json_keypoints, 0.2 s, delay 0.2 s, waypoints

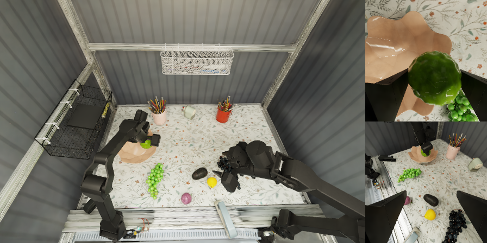R 192 -78 298, 43 65 -62, 84 -55 0, 86. L 408 272 118, 29 -6 -96, -22 -98 0, 69. Camera -68 75 882, 63 -1 -78, -2 -100 0
{"right": {"points": [140.7, -155.9, 372.3, 148.2, -48.4, 297.4, 236.7, -106.8, 297.6]}, "left": {"points": [373.5, 280.1, 232.3, 398.3, 228.8, 117.7, 417.7, 315.9, 117.6]}}

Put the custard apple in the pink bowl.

{"right": {"points": [140.3, -155.9, 372.6, 147.5, -48.3, 297.8, 236.2, -106.4, 298.0]}, "left": {"points": [416.4, 321.5, 209.4, 449.1, 293.2, 94.8, 454.4, 341.7, 94.8]}}
